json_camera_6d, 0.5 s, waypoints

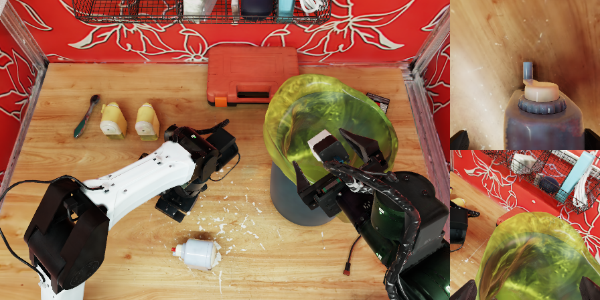R 155 3 562, -35 -65 68, 79 -59 -16, 86. L -107 106 820, -28 37 89, 44 -77 46, 92. Camera 838, -2 -47 -89
{"right": {"position": [0.155, 0.003, 0.562], "rotation": [-0.500, -0.482, -0.719, 0.794, -0.587, -0.158], "gripper": 0.086}, "left": {"position": [-0.107, 0.106, 0.820], "rotation": [-0.853, -0.519, -0.056, 0.439, -0.772, 0.459], "gripper": 0.092}}

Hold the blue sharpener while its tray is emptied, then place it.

{"right": {"position": [0.155, 0.003, 0.562], "rotation": [-0.499, -0.482, -0.720, 0.794, -0.587, -0.158], "gripper": 0.086}, "left": {"position": [-0.108, 0.101, 0.836], "rotation": [-0.856, -0.515, -0.050, 0.449, -0.787, 0.423], "gripper": 0.092}}
